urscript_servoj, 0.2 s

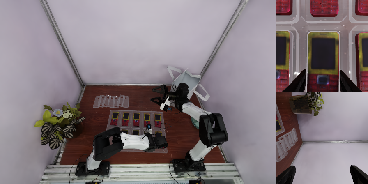R joints 9 96 60 38 -78 -88, 363 -82 291, 5 100 -1, 1 1 100, 94. L joints -76 113 71 -38 -27 -70, 158 -48 27, 47 -4 -88, -8 -100 0, 55. Camera -127 56 903, 65 -5 -76, -4 -100 3
servoj([0.1603, 1.6824, 1.0525, 0.6577, -1.3691, -1.5351]) # right
rq_move(1) # right
servoj([-1.3318, 1.9644, 1.2318, -0.6696, -0.4661, -1.2214]) # left
rq_move(105) # left

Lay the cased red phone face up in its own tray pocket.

servoj([-1.3295, 1.9962, 1.2423, -0.6655, -0.4623, -1.2194]) # left
rq_move(214) # left
